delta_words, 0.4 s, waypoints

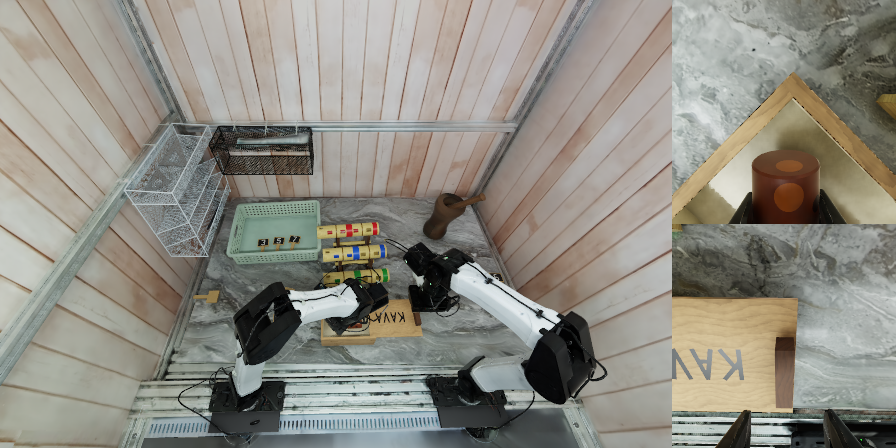R 250 779 318, 0 100 0, 100 0 3, 44. L 1 862 322, -25 94 23, 69 0 73, 34. Camera 904, 0 77 63, 100 0 0

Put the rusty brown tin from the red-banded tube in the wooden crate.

R right 0 open 1 L right 3 down 7 away 1 tipaway 0 close 12
